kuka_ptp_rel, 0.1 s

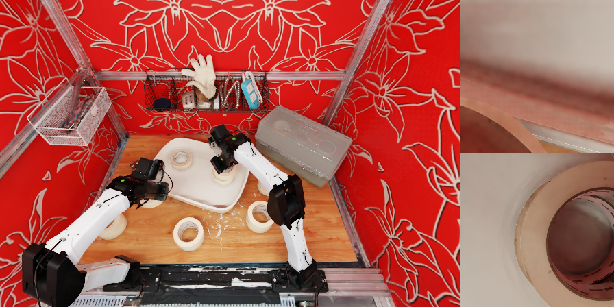R joints 35 122 118 -64 -1 0, 407 -15 158, 31 23 -92, 58 -81 0, 49. L joints -18 71 57 -48 -5 -11, 288 224 148, 47 -5 -88, -10 -99 0, 25. Camera -133 -54 880, 65 0 -76, 0 -100 0

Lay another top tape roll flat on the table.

R: PTP_REL {A1 -0.06, A2 -0.24, A3 -0.38, A4 0.20, A5 -0.04, A6 0.05}
R: GRIP(49.6)
L: PTP_REL {A1 -1.00, A2 -3.71, A3 -3.87, A4 0.85, A5 -0.50, A6 -0.87}
L: GRIP(10.9)
